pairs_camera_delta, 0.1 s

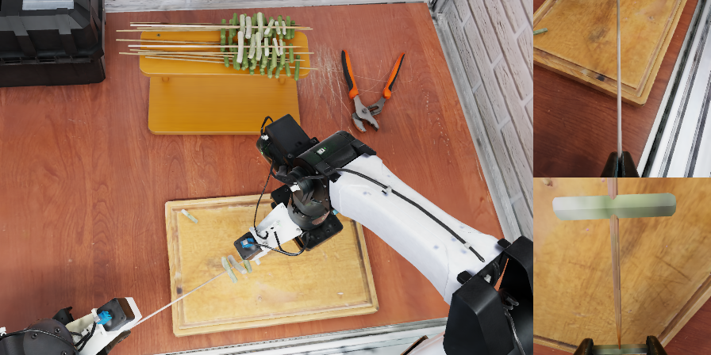R 51 84 818, -9 41 91, -54 -79 30, 34. L -209 223 721, 52 -4 85, 53 79 -29, 1. Camera 872, 10 -40 -91

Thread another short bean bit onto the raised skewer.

R: position x=+0 y=+0 z=-5 rotation rx=-0.2 ry=-0.1 rz=+0.0 grip=-3 | L: position x=+0 y=+0 z=+0 grip=-1
